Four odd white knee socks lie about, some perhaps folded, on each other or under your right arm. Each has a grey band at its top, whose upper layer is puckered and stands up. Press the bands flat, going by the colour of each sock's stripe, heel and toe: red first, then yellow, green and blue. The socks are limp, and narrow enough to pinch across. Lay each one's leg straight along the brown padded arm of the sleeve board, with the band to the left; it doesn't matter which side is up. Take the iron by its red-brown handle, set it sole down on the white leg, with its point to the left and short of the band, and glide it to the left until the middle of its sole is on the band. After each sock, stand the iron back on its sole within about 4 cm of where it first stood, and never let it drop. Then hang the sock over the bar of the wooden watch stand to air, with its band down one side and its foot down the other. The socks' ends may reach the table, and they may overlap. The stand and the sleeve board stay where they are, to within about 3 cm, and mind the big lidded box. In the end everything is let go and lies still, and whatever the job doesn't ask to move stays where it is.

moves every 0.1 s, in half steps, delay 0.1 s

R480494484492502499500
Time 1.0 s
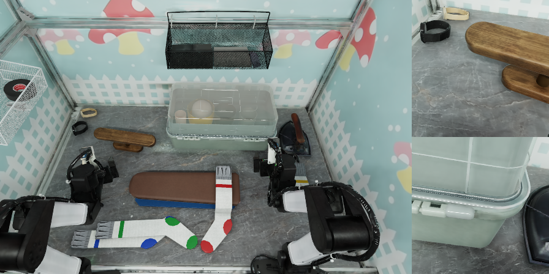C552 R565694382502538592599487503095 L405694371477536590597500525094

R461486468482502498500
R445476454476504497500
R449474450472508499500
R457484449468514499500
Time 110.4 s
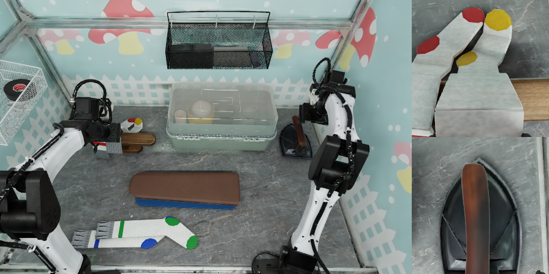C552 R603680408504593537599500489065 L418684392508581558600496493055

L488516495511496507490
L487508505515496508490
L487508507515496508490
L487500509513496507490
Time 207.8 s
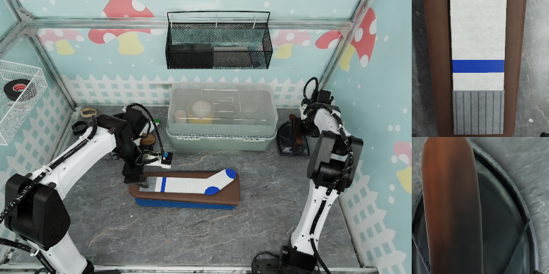C552 R603700411504592538599500489062 L457682350525597497496498400084

R499416492
R496430485
R496448485496498502500
R495450487496496502505
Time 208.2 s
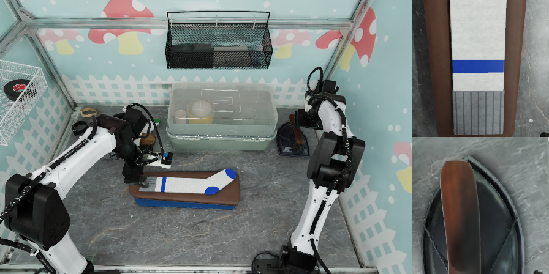C552 R603691412505592538599500489062 L457682350525597497496498400084

R497454490498496502505
R499456492
R499468492
R499472492
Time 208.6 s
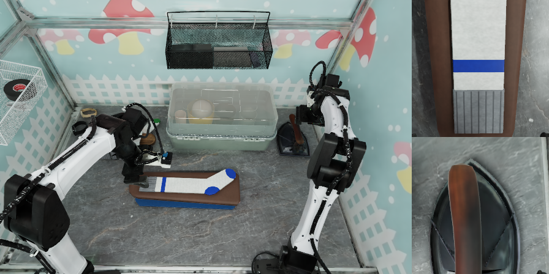C552 R603684411505592538599500489066 L457682350525597497496498400084

R499474492
R501476494
R501478494
R500482496
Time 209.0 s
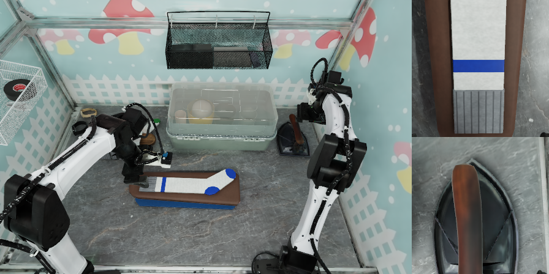C552 R603681411504592538599500489066 L457682350525597497496498400084

R500492496
R500498496
hold
hold
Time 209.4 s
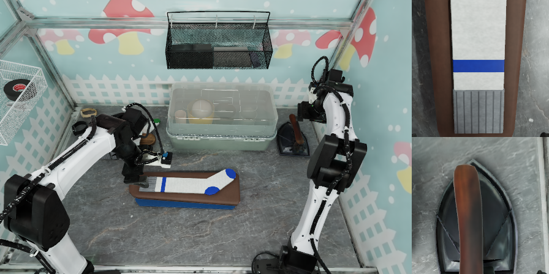C552 R603680411504593538599500489066 L457682350525597497496498400084

hold
hold
hold
hold
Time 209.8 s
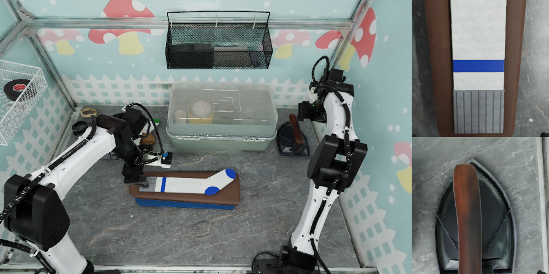C552 R603679410504593537599500489066 L457682350525597497496498400084

hold
R496500502
hold
hold
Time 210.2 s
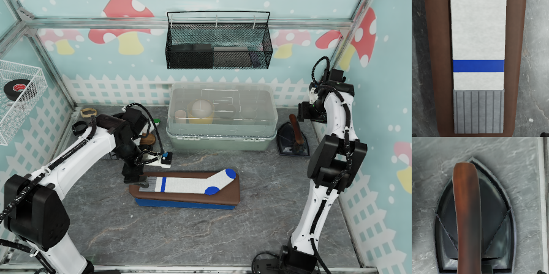C552 R603680410504593537600500490066 L457682350525597497496498400084

hold
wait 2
L514518501
L528536501498500498500
L544556501498500496494
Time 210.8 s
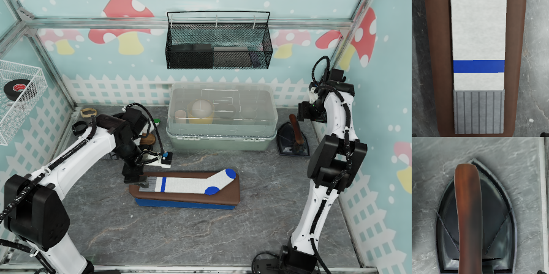C552 R603679410503593537600500490066 L458682350526597498496499400084

L552574499496500496494
L550584501496498496494
L548588507496496496500
L531576507496496498500
